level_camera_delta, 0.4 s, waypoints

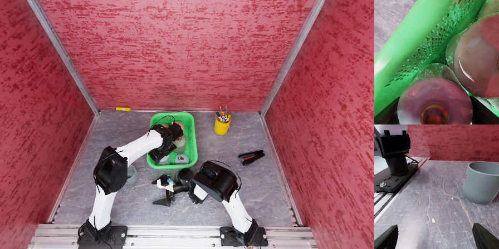R -145 869 270, -97 17 -17, -17 2 99, 88. L -127 838 459, -19 97 17, 71 1 71, 81. Camera 923, 1 78 62, 100 -1 0

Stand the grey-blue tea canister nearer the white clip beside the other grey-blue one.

R500500500500500500501 L508473494498507499459
